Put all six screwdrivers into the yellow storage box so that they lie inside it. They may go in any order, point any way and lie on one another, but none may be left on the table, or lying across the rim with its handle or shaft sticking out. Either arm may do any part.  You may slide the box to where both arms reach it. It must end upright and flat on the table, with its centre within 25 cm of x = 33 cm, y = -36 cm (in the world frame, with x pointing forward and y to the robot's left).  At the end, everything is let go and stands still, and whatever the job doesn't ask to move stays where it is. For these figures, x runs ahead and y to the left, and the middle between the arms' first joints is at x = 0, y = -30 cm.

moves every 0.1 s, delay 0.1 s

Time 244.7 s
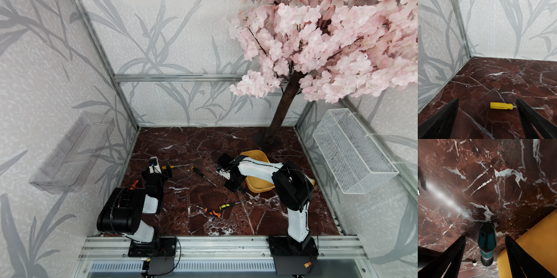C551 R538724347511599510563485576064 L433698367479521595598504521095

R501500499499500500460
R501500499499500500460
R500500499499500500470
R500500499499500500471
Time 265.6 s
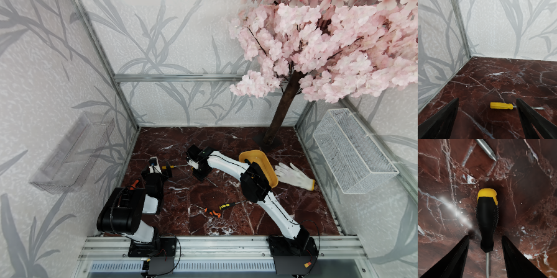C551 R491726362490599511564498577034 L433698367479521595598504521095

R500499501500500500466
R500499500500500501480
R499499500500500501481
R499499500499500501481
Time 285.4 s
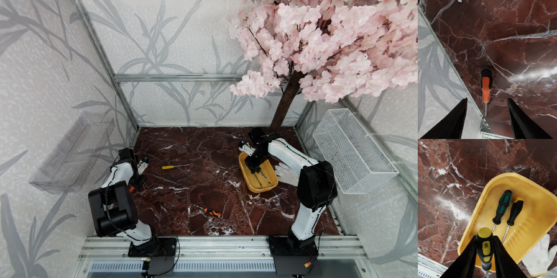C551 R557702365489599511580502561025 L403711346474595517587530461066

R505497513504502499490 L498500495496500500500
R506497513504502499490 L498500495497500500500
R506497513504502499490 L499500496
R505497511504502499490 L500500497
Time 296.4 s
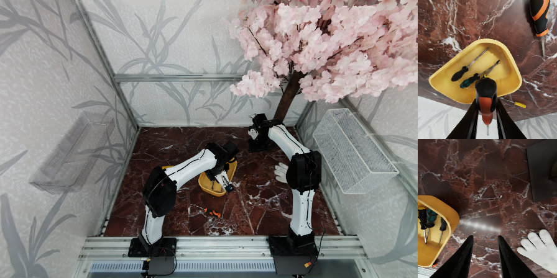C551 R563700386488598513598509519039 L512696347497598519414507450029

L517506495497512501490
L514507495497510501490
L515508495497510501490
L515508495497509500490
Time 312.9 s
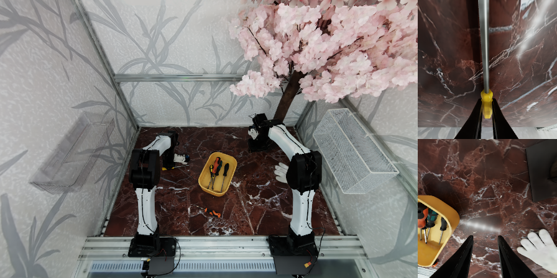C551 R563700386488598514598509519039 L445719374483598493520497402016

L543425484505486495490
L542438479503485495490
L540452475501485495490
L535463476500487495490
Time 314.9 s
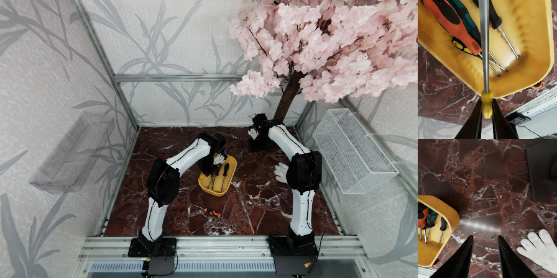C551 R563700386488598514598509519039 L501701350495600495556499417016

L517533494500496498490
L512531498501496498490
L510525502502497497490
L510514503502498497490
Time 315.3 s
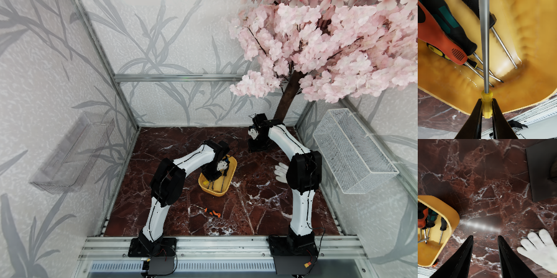C551 R563700386488598514598509519039 L502712348493600493559498419016

L510511503502499497490
L509511501502499497490
L507512499
L506512498
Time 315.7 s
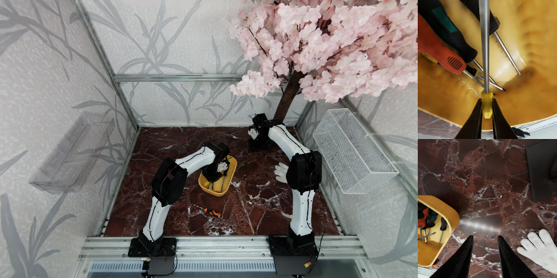C551 R563700386488598514598509519039 L503715349495600494559499419016

L507510499
L507509499
L507510499
L506508499
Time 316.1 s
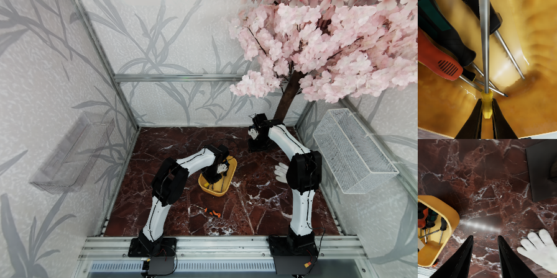C551 R563700386488598514598509519039 L503718349495600495559499420016

L506505498
L506503498
L505501498
L505501498
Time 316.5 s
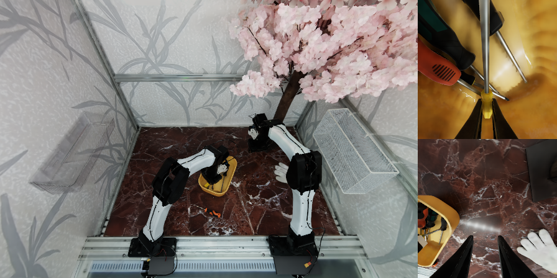C551 R563700386488598514598509519039 L503719349495600495559499420016

L505501498
L505501498
L505500498
L503500499
hold
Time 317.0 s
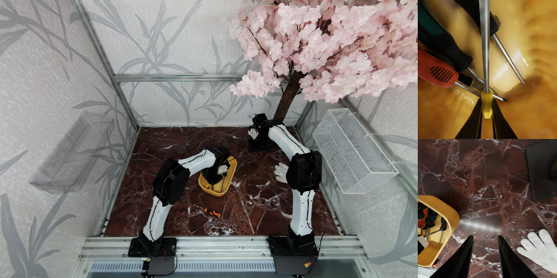C551 R563700386488598514598509519039 L505720349496600495560498420016

hold
hold
hold
L499500500499500501515
L499500500499500501515
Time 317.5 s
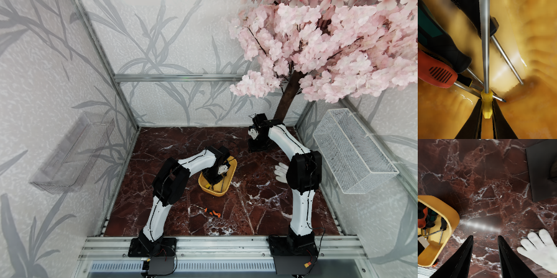C551 R563700386488598514598509519039 L505720349497600495560498420017

L499500500500500501513
hold
L500497501
L500497501
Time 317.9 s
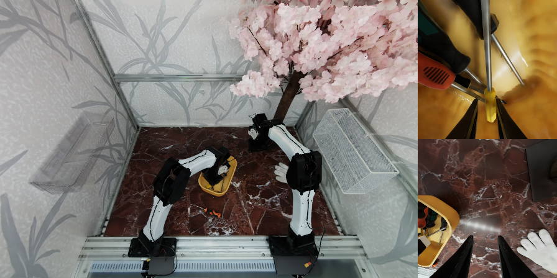C551 R563700386488598514598509519039 L505720348496600494560498420030

L500479500
L501462500
L502451495501506498500
L501448488500513496500
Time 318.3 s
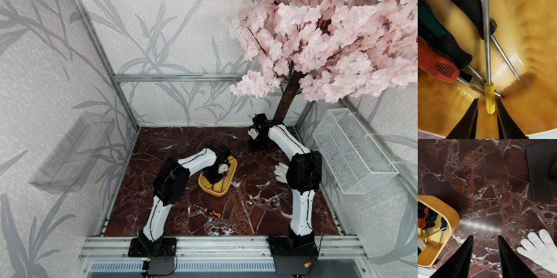C551 R563700386488598514598509519039 L506714349496600494560498420030

L499454476500520495500
L501459469500524493500
L503469463500527492500
L502480459499528493500
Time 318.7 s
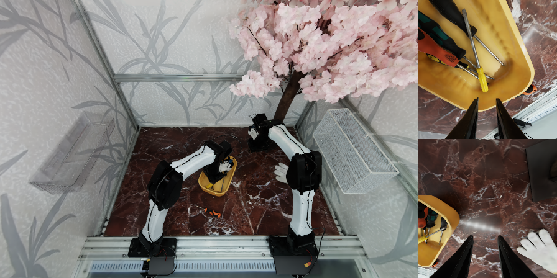C551 R563700386488598514598509519039 L506703342500600495543496410030

L502489458499528493500
L503493460500528492500
L506496462502528490500
L508497464503528489500
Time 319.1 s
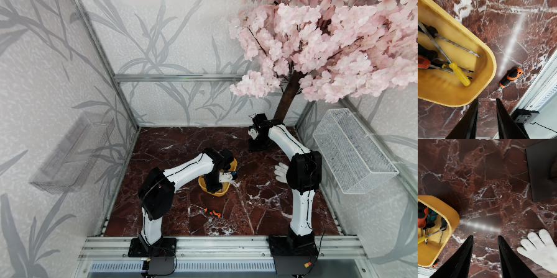C551 R563700386488598514598509519039 L506702328501600491518491402030

L509501466504528488500
L510505469504528488500
L510510474504526488500
L510512480504524488500
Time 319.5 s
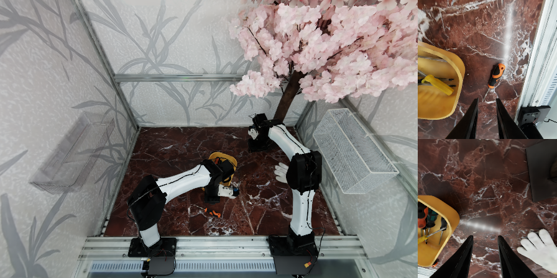C551 R563700386488598514598509519039 L506705316505599491491492401030

L510511485504520489500
L510504492503514490500
L510502494503512490500
L509502495503511491500
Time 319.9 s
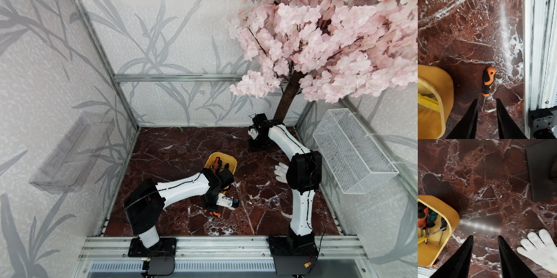C551 R563700386488598514598509519039 L507709312509599491475494403030

L506503493503511492500
L506503493503510493500
L506502494503509493500
L506502495502509493500
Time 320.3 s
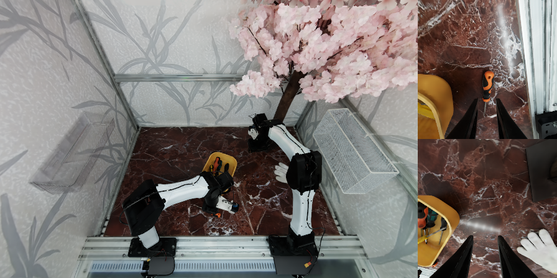C551 R563700386488598514598509519039 L508712310511599492468495406030

L506502495502509493500
L505500496502507493500
L505498496501506494500
L505495497501504494500
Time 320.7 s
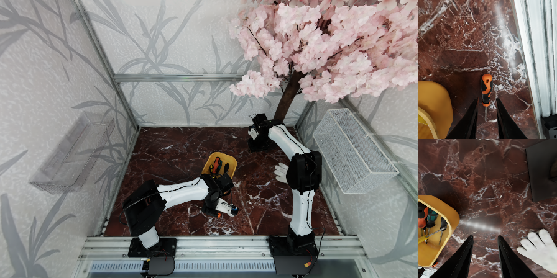C551 R563700386488598514598509519039 L508714310512599492463497407030

L505494498501503494500
L504494498501503495500
L503494497501503495500
L502495497501502496500
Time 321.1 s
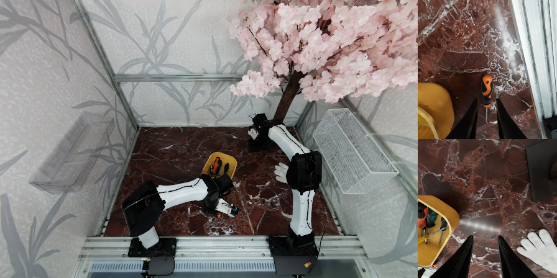C551 R563700386488598514598509519039 L509713310514599492461498408030

L501498498
hold
hold
hold
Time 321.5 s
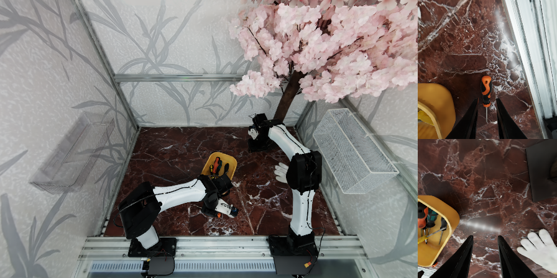C551 R563700386488598514598509519039 L509712309516598492460499409030

hold
hold
L500511500500500500531
L500518500500500500531
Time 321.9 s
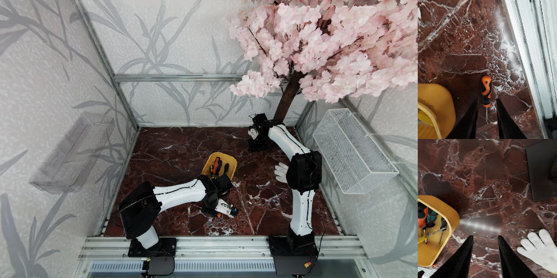C551 R563700386488598514598509519039 L509713309517598492460500409044

L501522500500500500516
L503521501
L504520502
L503518502
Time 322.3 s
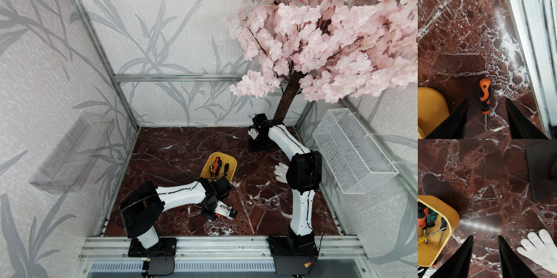C551 R563700386488598514598509519039 L508718308517598492460500409060

L503516502
L502514501
L502514501
L500515500
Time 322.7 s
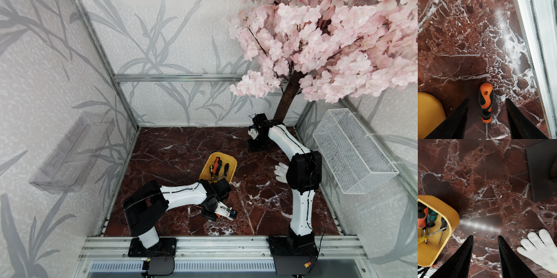C551 R563700386488598514598509519039 L509721309518598493460501409060

L500513500
L500510500
L500507500
L500506500
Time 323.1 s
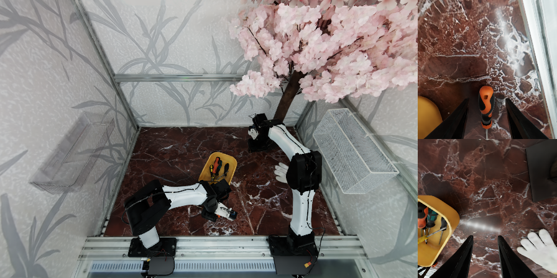C551 R563700386488598514598509519039 L509723309518598493460501409060

L499507500
L499507499
L499505499
L500503500
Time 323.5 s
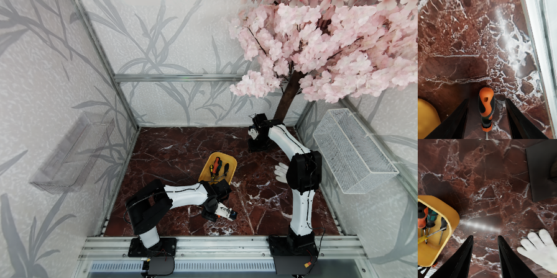C551 R563700386488598514598509519039 L509724309517598492460500409060

hold
hold
hold
hold
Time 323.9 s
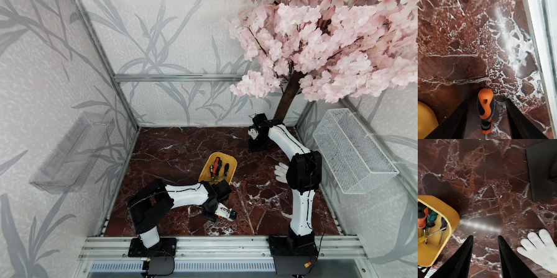C551 R563700386488598514598509519039 L509725309517598492459499409060

hold
L500499501501499500460
L500499501501499500460
L500499501501499500460
L500499501500500500476
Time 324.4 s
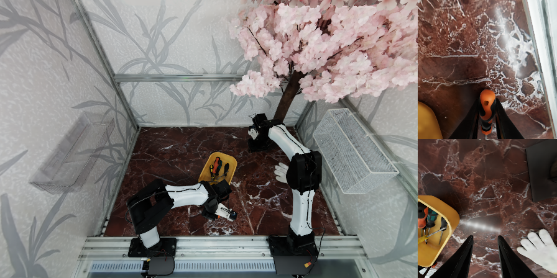C551 R563700386488598514598509519039 L509725309517598492459500409025

L500499500500500500476
L500499500500500500477
L500481502
L501463504
L503449510501493500490
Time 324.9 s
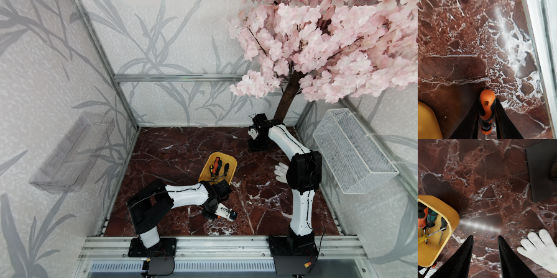C551 R563700386488598514598509519039 L509723309515598491459498409025

L504441516502487500490
L501446519502480502490
L496454520500476504490
L494461524500473505490
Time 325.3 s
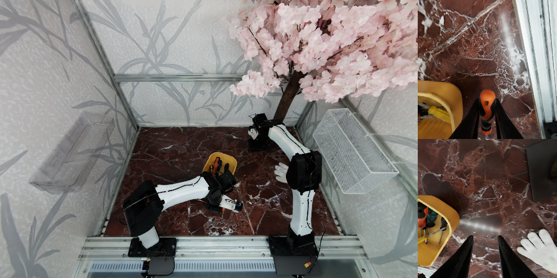C551 R563700386488598514598509519039 L514706314518598496471502404025

L494464528500471505490
L497472534500471504490
L497481537500471505490
L498490540500470505490
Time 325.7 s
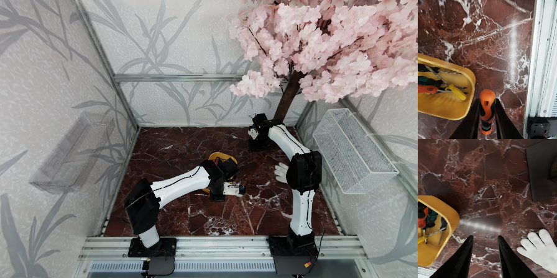C551 R563700386488598514598509519039 L515696324517599502498502400025

L499494542500471504490
L501498543501471502490
L501500545502471501490
L502502545502471501490
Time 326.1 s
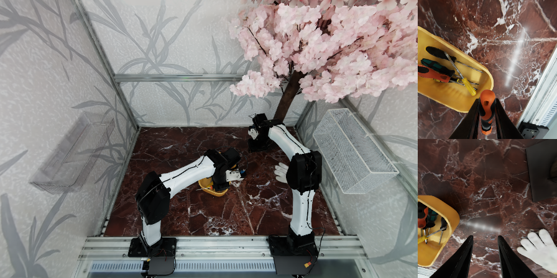C551 R563700386488598514598509519039 L517696336513599506525503403025

L503503546503471500490
L504503544503472500490
L502503543503473500490
L503503542504474499490
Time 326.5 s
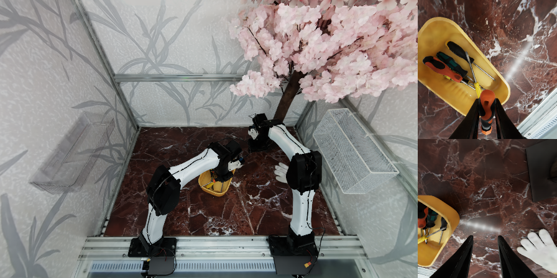C551 R563700386488598514598509519039 L520698348511599510549504413025

L501504542504474499490
L500510539503481500490
L500515537502488500490
L498522528502493501490
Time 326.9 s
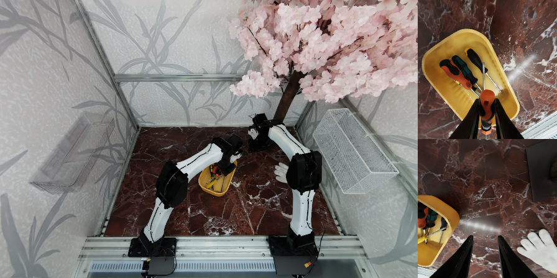C551 R563700386488598514598509519039 L522701359510598514565504424025

L498523521502496501490
L499520516503497500490
L498514513503498500490
L496516510
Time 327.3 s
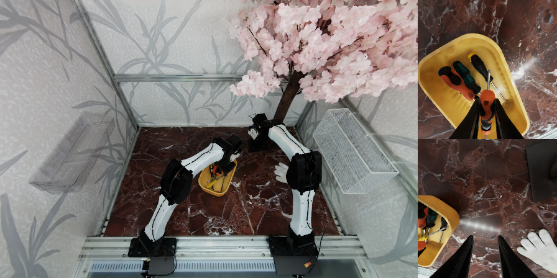C551 R563700386488598514598509519039 L523707362510598515566505425025

L495516509
L494517508
L494516508
L495515509
